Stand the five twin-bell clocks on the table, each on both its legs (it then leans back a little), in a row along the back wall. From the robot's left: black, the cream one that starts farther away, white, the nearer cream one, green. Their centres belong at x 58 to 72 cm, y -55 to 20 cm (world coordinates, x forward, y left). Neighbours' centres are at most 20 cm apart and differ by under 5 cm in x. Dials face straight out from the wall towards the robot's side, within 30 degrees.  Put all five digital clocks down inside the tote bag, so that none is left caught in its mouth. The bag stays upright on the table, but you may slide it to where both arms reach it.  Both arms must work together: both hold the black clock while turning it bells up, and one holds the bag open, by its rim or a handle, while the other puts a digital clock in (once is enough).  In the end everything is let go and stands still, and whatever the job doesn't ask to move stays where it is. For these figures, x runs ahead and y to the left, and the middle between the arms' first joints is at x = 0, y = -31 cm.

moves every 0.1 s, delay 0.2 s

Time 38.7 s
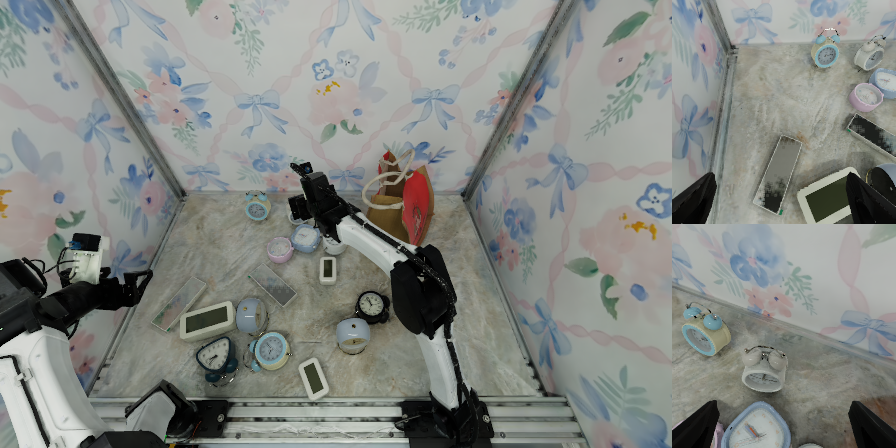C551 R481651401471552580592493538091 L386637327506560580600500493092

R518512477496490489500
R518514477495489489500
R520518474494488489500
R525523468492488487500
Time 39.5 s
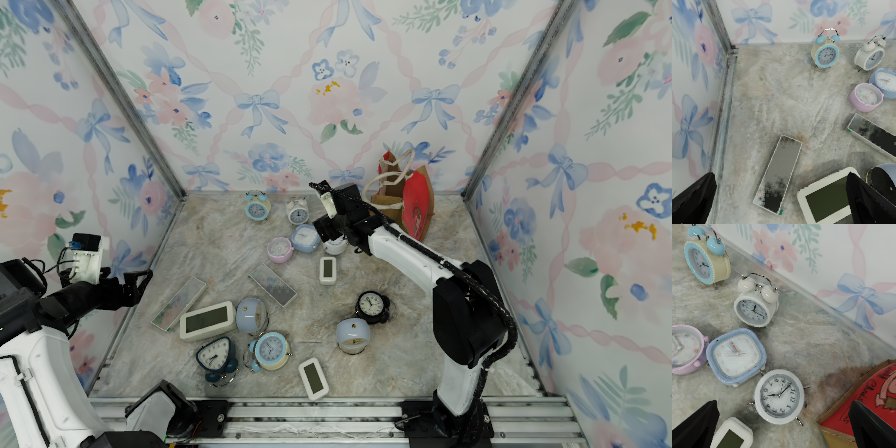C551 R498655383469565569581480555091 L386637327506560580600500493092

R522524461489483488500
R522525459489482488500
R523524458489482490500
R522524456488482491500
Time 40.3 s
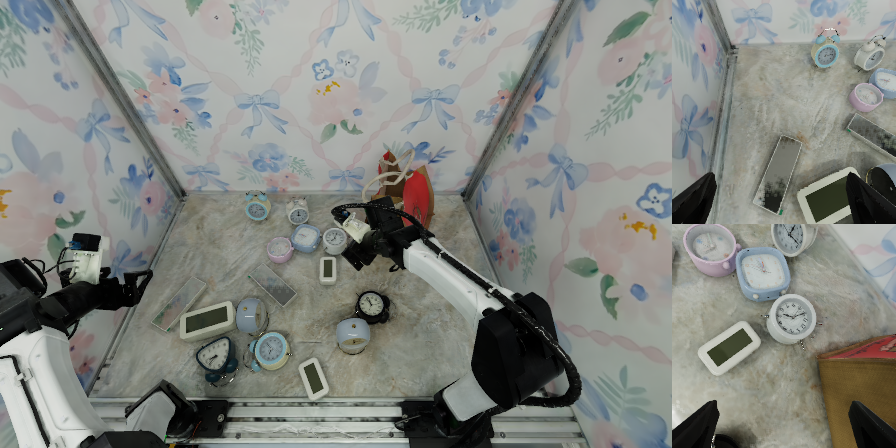C551 R514660363466579550560477577091 L386637327506560580600500493092

R516525454487482495500
R515525450486480496500
R513524449485478498500
R509523455486480499500
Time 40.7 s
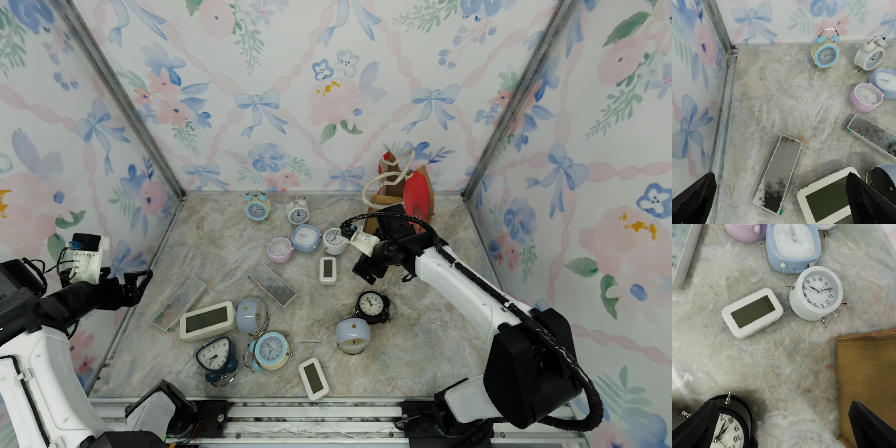C551 R519664353464584540549481585091 L386637327506560580600500493092

R506526455486480500500
R503526458486481502500
R502526460487482502500
R501524467489485503500
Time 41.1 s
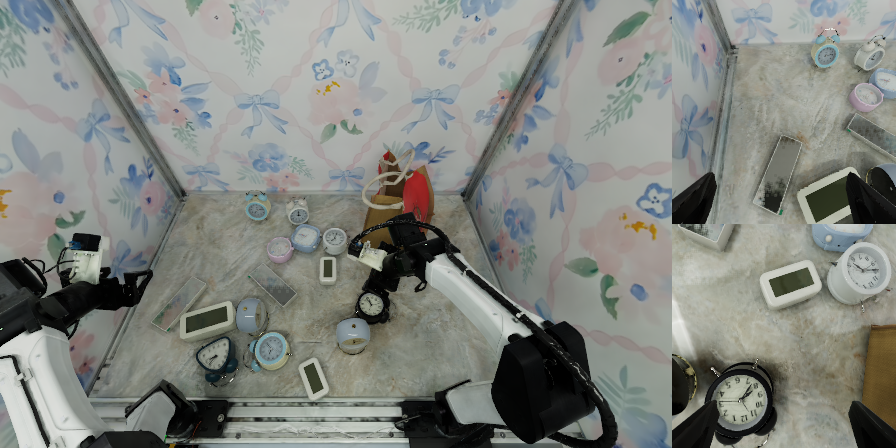C551 R523668342460588527535488593091 L386637327506560580600500493092

R499522473491488503500
R498520478492490503500
R498518482493492503500
R498516485494493503500
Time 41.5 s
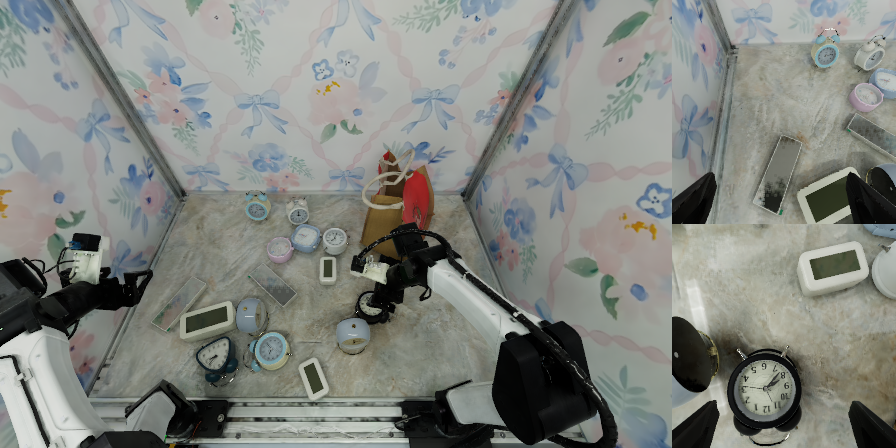C551 R524674335457589516525494597091 L386637327506560580600500493092

R498513488494495502500
R497513490494496502500
R497514491494496502500
R497517491494496502500
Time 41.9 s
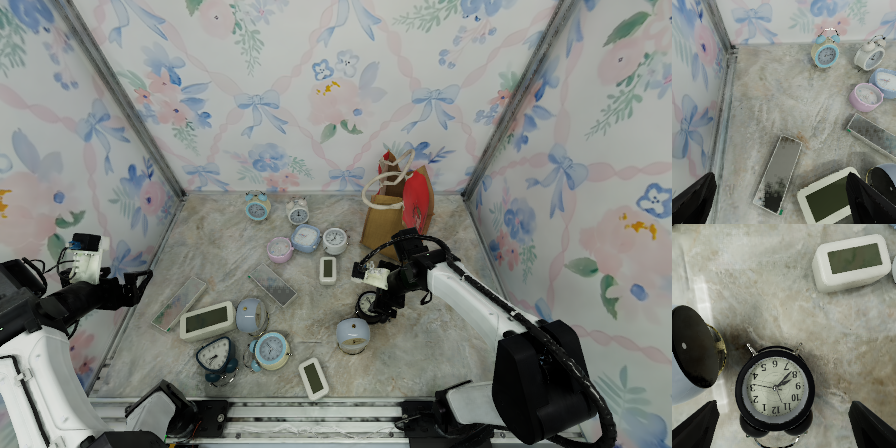C551 R524677333456589513521496598091 L386637327506560580600500493092

R498518490494497502500
R498517490494497502500
R498514491493497502500
R497511492494497502500
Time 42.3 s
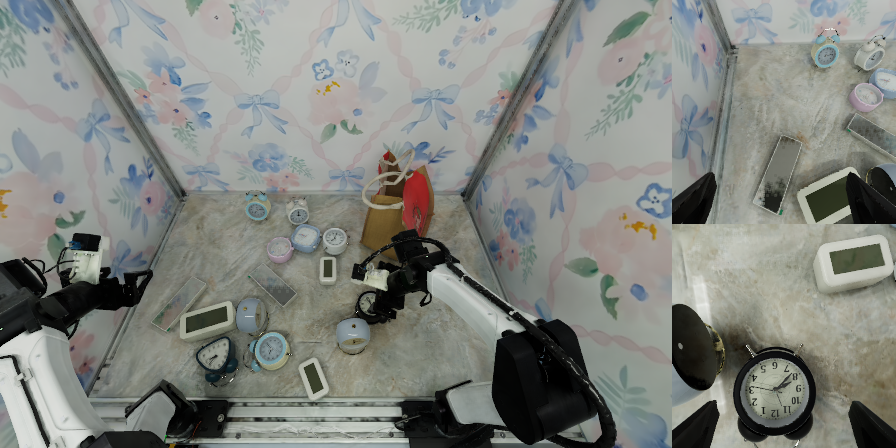C551 R524678333455588514520495598091 L386637327506560580600500493092

R497511492493497502500
R497511492493497501500
R498511491493498501500
R498509492494498501500
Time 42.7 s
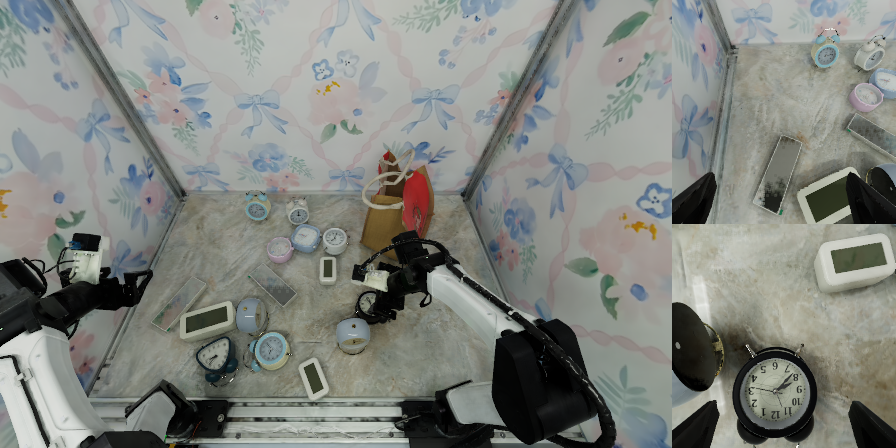C551 R524679333455588513520495598091 L386637327506560580600500493092

R499505493496499501500
R500504494497499500500
R501503495
R501503497
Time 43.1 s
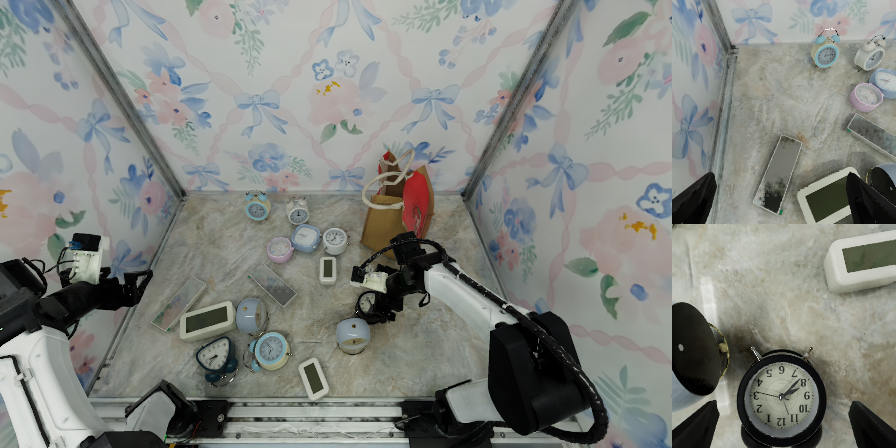C551 R523680332453588509518499598091 L386637327506560580600500493092

R501502498
hold
hold
hold
